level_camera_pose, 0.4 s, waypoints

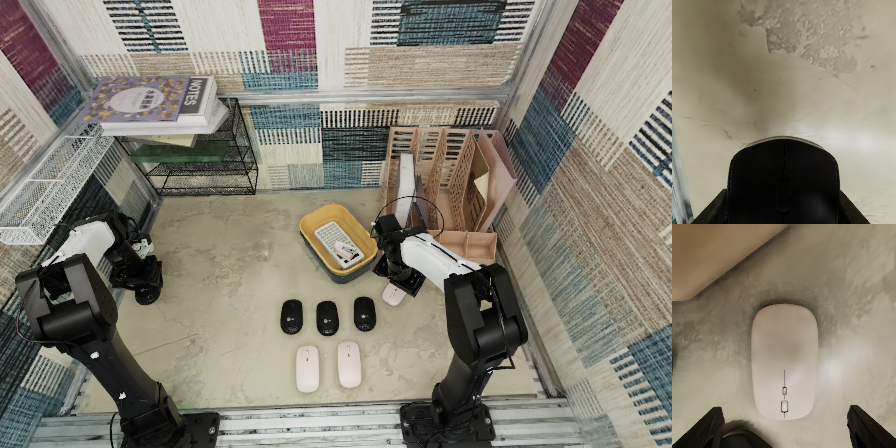R 162 803 450, 14 97 18, 80 0 -60, 77. L -523 798 440, 0 100 -2, 99 0 16, 60. Camera 875, -1 78 63, 100 1 0
R541701363514597518580500440077 L369700360500600498599500516060

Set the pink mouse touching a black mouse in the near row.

R540714363514597517580499440077 L388700356501600498599499513020
